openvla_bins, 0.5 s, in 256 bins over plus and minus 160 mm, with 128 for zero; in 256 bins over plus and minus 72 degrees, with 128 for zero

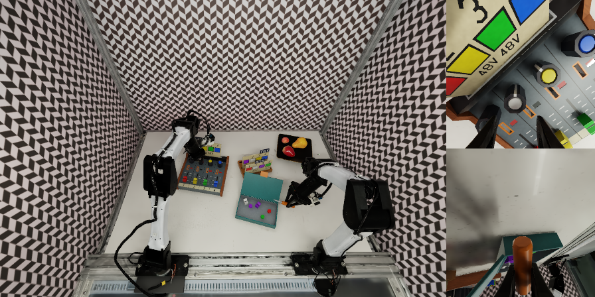R 290 244 849, -49 71 51, 5 61 -79, 15. L -125 44 973, 17 53 83, 60 61 -51, 41. Camera 879, 0 -64 -77

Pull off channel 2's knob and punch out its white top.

128 128 128 128 128 128 0 129 136 142 128 129 129 117
